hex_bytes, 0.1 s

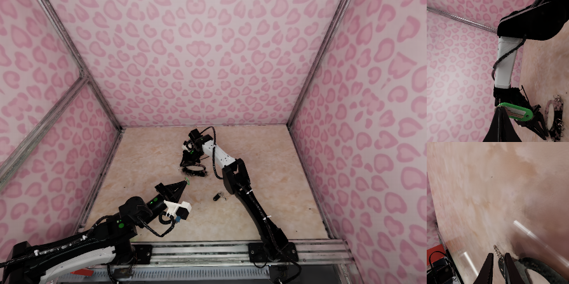R -182 860 543, -68 71 -17, 66 70 25, 12. L -120 621 308, 71 1 71, 21 95 -22, 1. Camera 885, -1 77 64, 100 1 0

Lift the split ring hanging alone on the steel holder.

8067F07F681780A7FEDCE800800800800800800FFF
